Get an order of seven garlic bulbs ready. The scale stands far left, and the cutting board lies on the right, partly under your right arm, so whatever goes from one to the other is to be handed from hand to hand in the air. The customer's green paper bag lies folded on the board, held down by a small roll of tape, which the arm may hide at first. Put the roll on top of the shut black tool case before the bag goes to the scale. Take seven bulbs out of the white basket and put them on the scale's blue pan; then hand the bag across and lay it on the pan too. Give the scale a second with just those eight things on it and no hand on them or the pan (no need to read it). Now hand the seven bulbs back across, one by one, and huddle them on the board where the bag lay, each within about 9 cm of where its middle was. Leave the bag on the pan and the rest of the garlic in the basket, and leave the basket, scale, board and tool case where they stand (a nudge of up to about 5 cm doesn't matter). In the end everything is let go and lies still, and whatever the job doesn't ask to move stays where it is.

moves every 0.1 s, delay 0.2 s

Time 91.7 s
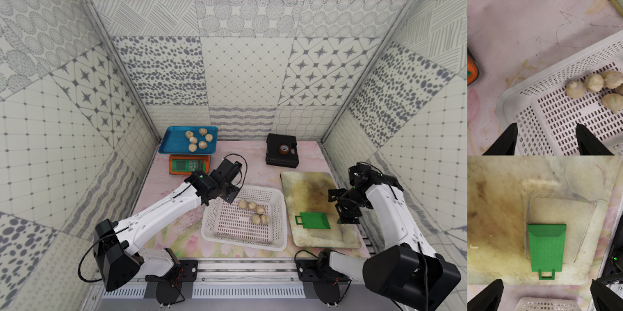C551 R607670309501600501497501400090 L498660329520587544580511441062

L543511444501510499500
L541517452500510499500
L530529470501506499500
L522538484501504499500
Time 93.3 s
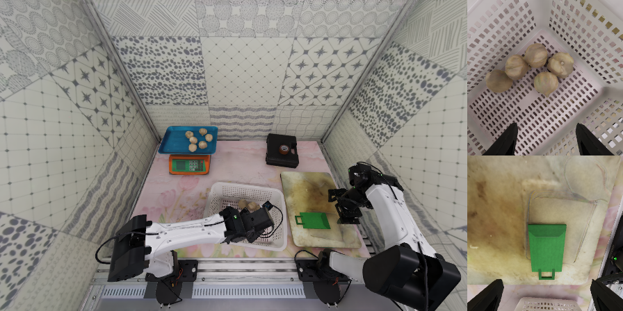C551 R607670309501600501497501400090 L520677301527589538562514423062

hold
hold
hold
hold
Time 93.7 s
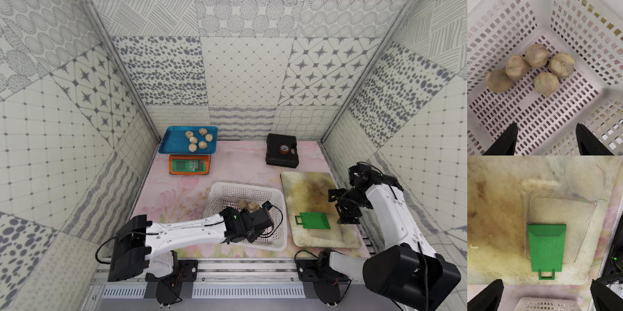C551 R607670309501600501497501400090 L520677301527588538563514424062

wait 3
L500503500498500502500
L500507500495501504500
L507516507492501507506
L516524513490500510506
L523535520491500508505
L524543522493501506500
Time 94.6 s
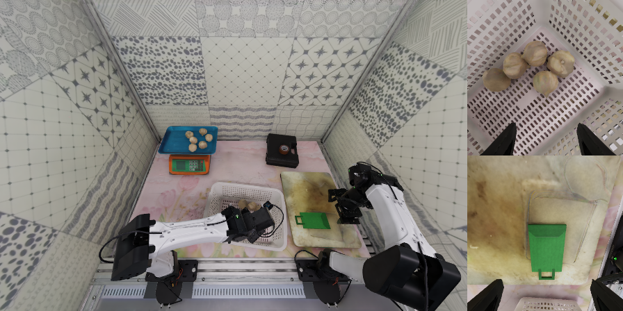C551 R607670309501600501497501400090 L521679302524590536563513424066

L517543517495502503500
L516538516497502500500
L513527511498502499500
L507523507498502500500
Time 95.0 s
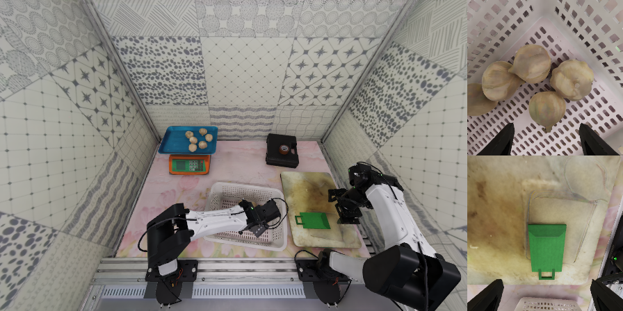C551 R607670309501600501497501400090 L526692308515594530564514424069

L502520503498502502500
L499517501497502503500
L498515500497502503495
L497514500497501503495
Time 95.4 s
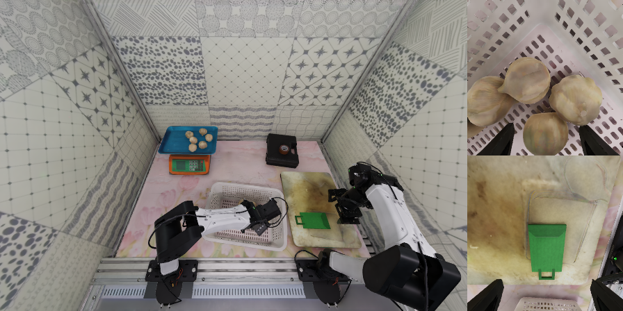C551 R607670309501600501497501400090 L528697311517594531564513425069

L497514500497501503490
L497513500497501503490
L497512500497501503490
L497512500497501503490
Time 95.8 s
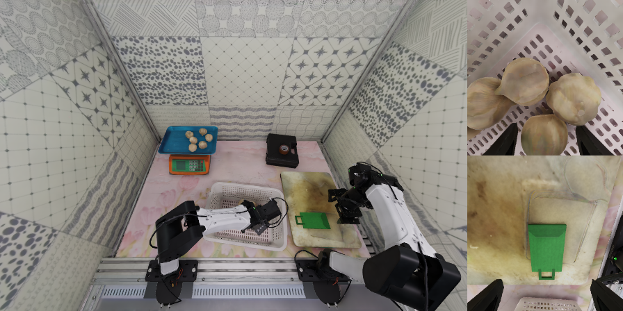C551 R607670309501600501497501400090 L528697311517594531564513424062

L497511500497501503490
L497509500498501502490
L499505499498502501490
L500503499499501501490
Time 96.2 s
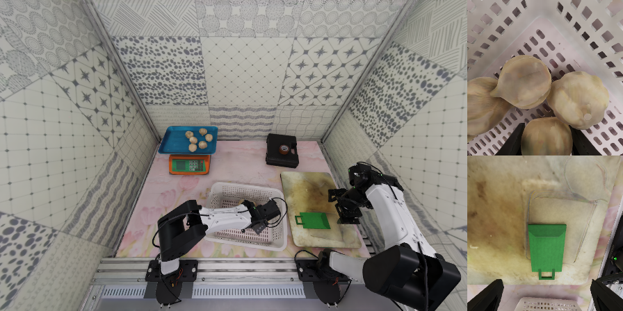C551 R607670309501600501497501400090 L528699311515594530564513424046

L499503499499501501495
L499502500499500501495
L499502500499500501495
L499502500499500501505
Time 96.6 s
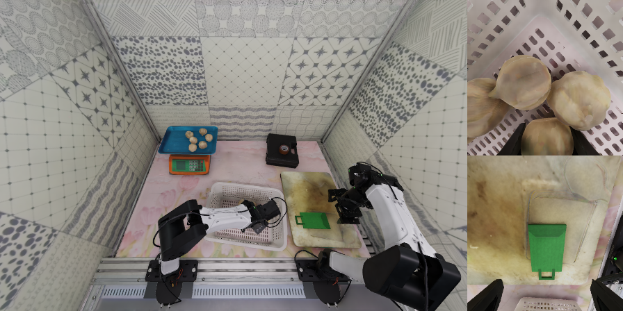C551 R607670309501600501497501400090 L528700311515594529563514424044

L499502500
L499502500
L499502500
L499502500
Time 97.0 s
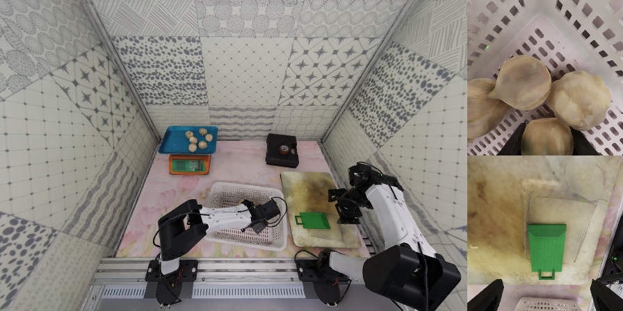C551 R607670309501600501497501400090 L528700311515595529563513423044

L499502500
L494497497499500502500
L488492495498500505500
L483476493497500507500
L479460492497500508500
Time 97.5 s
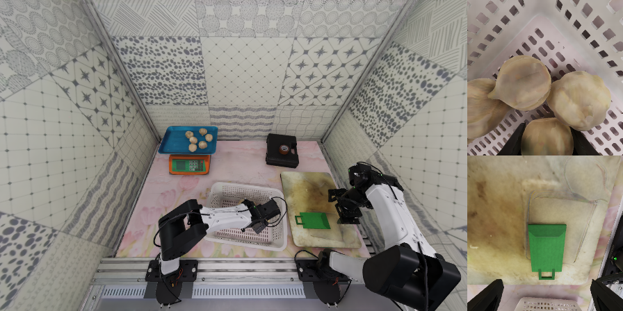C551 R607670309501600501497501400090 L528700311515595528563513423044

L485435494498500505500
L492412497
L495401508505499494500
L492401516507497490500
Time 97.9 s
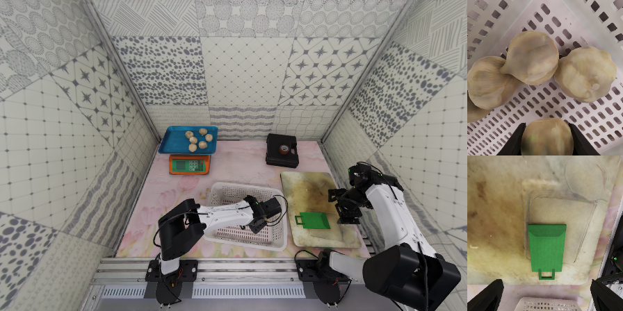C551 R607670309501600501497501400090 L523693309505597523561515422045

L473422531509493490500
L460440545511490489500
L446455554512487490500
L440461557513486490500
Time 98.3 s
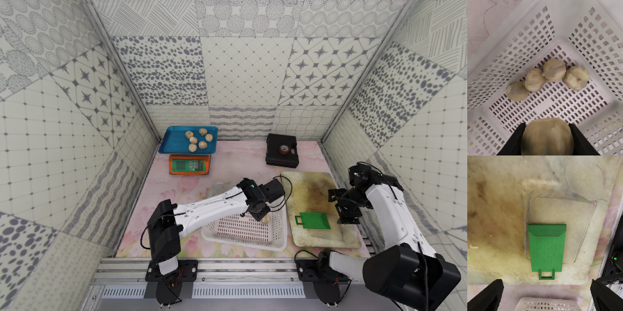C551 R607670309501600501497501400090 L522670317512595528566513426045

L440463558513486489500
L442463558514486489500
L444464558515486488500
L446464558515486488500
